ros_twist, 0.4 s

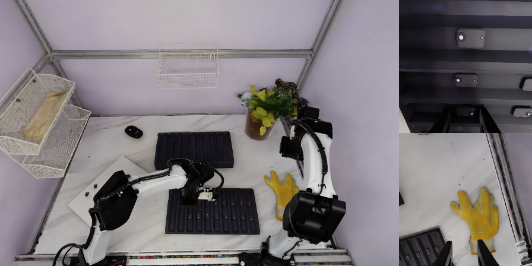R 331 -410 212, 28 -9 -96, -30 -95 0, 27. L 228 -25 24, 0 1 -100, -100 3 0, 28. Camera -121 -55 905, 63 -2 -77, -2 -100 0

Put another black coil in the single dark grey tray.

right_twist: {linear: {x: 0.000, y: 0.000, z: 0.000}, angular: {x: 0.00, y: 0.00, z: 0.00}}
right_gripper: {position: 0.027}
left_twist: {linear: {x: 0.011, y: 0.044, z: 0.127}, angular: {x: -0.27, y: -0.16, z: 0.27}}
left_gripper: {position: 0.033}
